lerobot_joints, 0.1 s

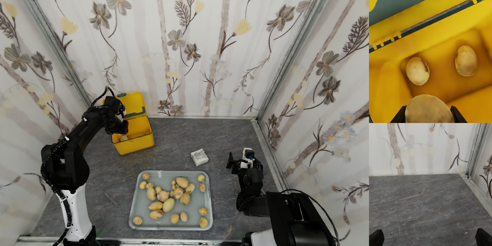R joints -2 87 12 67 4 0, 366 -327 131, 98 -10 -15, -10 -100 1, 95. L joints -2 122 112 -57 0 0, 506 292 139, 38 1 -93, -5 -100 -3, 45. Camera -44 -50 803, 68 0 -73, 1 -100 1
{"right_j1.pos": -2.0, "right_j2.pos": 87.3, "right_j3.pos": 12.0, "right_j4.pos": 67.1, "right_j5.pos": 3.7, "right_j6.pos": -0.1, "right_grip.pos": 100, "left_j1.pos": -1.5, "left_j2.pos": 122.1, "left_j3.pos": 111.7, "left_j4.pos": -57.2, "left_j5.pos": 0.1, "left_j6.pos": 0.3, "left_grip.pos": 48}

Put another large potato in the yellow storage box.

{"right_j1.pos": -2.0, "right_j2.pos": 87.3, "right_j3.pos": 12.0, "right_j4.pos": 67.1, "right_j5.pos": 3.7, "right_j6.pos": -0.1, "right_grip.pos": 100, "left_j1.pos": -0.9, "left_j2.pos": 122.2, "left_j3.pos": 109.7, "left_j4.pos": -51.5, "left_j5.pos": 1.2, "left_j6.pos": 0.8, "left_grip.pos": 42}
